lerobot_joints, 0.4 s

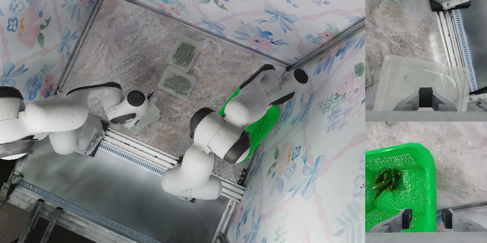R joints 15 30 -38 -114 20 123 -64, 521 -506 143, -21 6 -97, 94 -26 -22, 45. L joints -49 -15 -4 -166 -13 144 107, 184 44 160, -16 2 -99, -96 25 16, 0. Camera 172 -194 1425, 5 3 -100, 41 -91 -1
{"right_j1.pos": 15.4, "right_j2.pos": 30.2, "right_j3.pos": -38.2, "right_j4.pos": -114.0, "right_j5.pos": 20.5, "right_j6.pos": 123.4, "right_j7.pos": -64.4, "right_grip.pos": 58, "left_j1.pos": -49.0, "left_j2.pos": -14.9, "left_j3.pos": -4.3, "left_j4.pos": -166.0, "left_j5.pos": -13.1, "left_j6.pos": 143.7, "left_j7.pos": 107.2, "left_grip.pos": 0}

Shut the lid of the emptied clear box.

{"right_j1.pos": 14.1, "right_j2.pos": 31.5, "right_j3.pos": -37.4, "right_j4.pos": -112.9, "right_j5.pos": 20.7, "right_j6.pos": 123.2, "right_j7.pos": -65.4, "right_grip.pos": 58, "left_j1.pos": -49.1, "left_j2.pos": -13.6, "left_j3.pos": -4.3, "left_j4.pos": -165.6, "left_j5.pos": -13.2, "left_j6.pos": 144.0, "left_j7.pos": 107.3, "left_grip.pos": 0}
